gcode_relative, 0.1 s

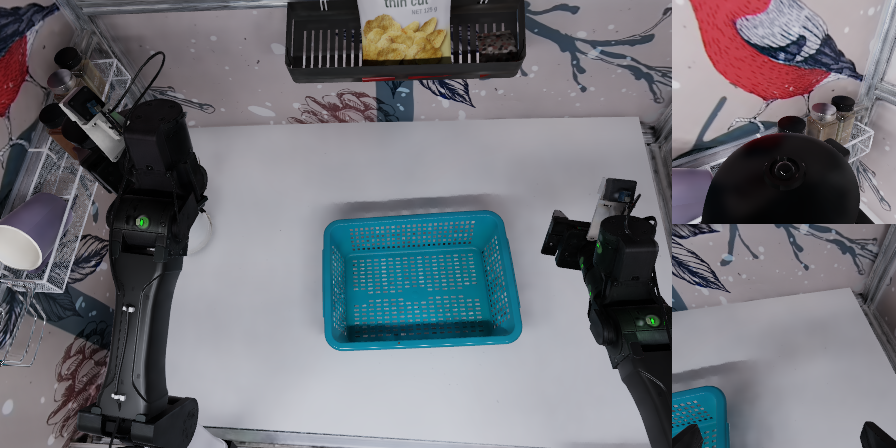R 392 -292 276, 85 -8 -52, -12 -99 -5, 85. L 410 415 485, 49 86 -15, 87 -50 1, 53. Camera -1 -2 1057, 44 12 -89, 6 -99 -10

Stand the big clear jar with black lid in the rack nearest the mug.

T1 G91 G1 X0.0 Y0.0 Z0.0 A0.0 B0.1 C0.0 S84.5
T2 G91 G1 X2.4 Y6.4 Z0.7 A0.0 B0.0 C0.0 S13.2
